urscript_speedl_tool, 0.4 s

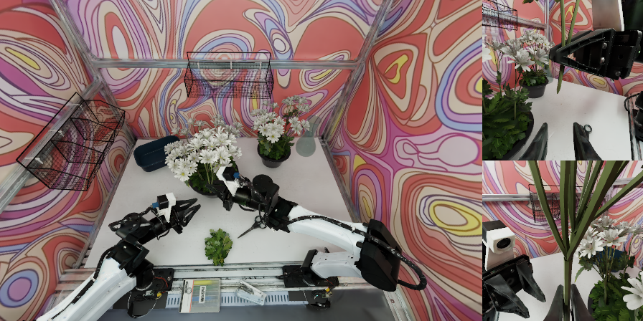R -94 552 355, -94 2 34, 34 0 94, 4. L -149 616 319, 84 -9 53, 53 -4 -85, 27. Camera 857, 1 77 64, 100 -1 0

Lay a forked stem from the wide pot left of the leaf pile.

speedl(in_tool([-0.003, 0.000, 0.000, 0.00, 0.00, 0.01]), a=5) # right
rq_move(249) # right
speedl(in_tool([-0.002, 0.001, 0.033, 0.00, 0.02, 0.01]), a=5) # left
rq_move(181) # left
